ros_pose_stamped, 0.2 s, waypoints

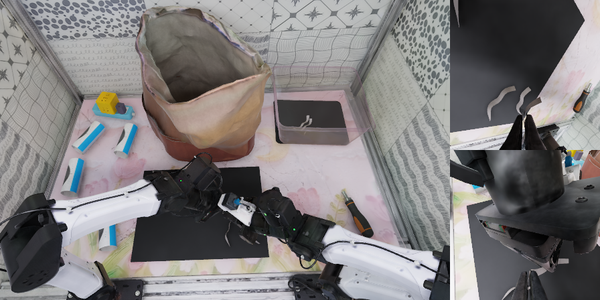R 170 -35 132, 37 77 -51, 91 -40 5, 2. L 209 -17 102, 16 -49 -86, 46 -73 50, 3. Camera -88 -40 850, 54 1 -84, -3 -100 -3
right_pose: {position: {x: 0.1697, y: -0.0351, z: 0.1318}, orientation: {x: -0.722, y: -0.486, z: -0.425, w: 0.249}}
right_gripper: {position: 0.0021}
left_pose: {position: {x: 0.2086, y: -0.0171, z: 0.1018}, orientation: {x: 0.930, y: 0.251, z: 0.012, w: 0.267}}
left_gripper: {position: 0.0025}

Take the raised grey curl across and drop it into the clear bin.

right_pose: {position: {x: 0.1687, y: -0.0342, z: 0.1321}, orientation: {x: -0.719, y: -0.488, z: -0.426, w: 0.253}}
right_gripper: {position: 0.0000}
left_pose: {position: {x: 0.2086, y: -0.0171, z: 0.1019}, orientation: {x: 0.931, y: 0.249, z: 0.013, w: 0.268}}
left_gripper: {position: 0.0424}
